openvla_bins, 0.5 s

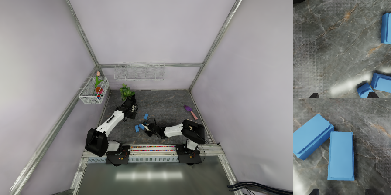R -6 316 863, -59 12 80, 56 -65 51, 52. L -140 180 849, 15 34 93, 94 24 -24, 55. Camera 900, 0 -63 -78

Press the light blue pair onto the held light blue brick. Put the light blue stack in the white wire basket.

136 134 128 145 109 145 147 163 130 150 102 126 137 148
